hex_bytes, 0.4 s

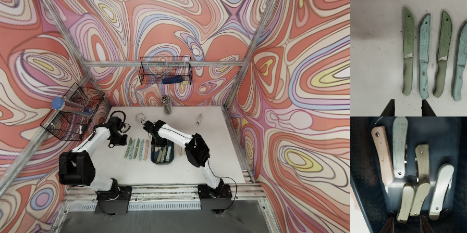R -109 790 387, -5 100 6, 100 5 -6, 28. L -370 788 403, 1 99 13, 100 -1 1, 28. Camera 896, -1 77 64, 100 1 0

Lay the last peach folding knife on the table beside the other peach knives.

94574081C87E86B773BF4800800800800800800B30
